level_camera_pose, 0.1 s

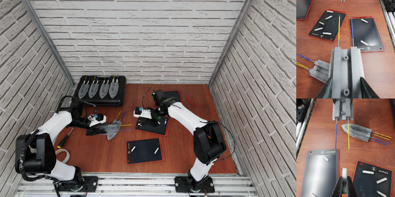R -26 743 419, -69 72 -6, -7 2 100, 5. L -246 768 396, 77 64 6, 8 1 -100, 42. Camera 910, 1 78 63, 100 -1 0
R493686355431572494493502600005 L439692349577564506508501400042

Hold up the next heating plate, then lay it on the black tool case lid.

R490683355430571495494502600000 L440689348581558505507499400000
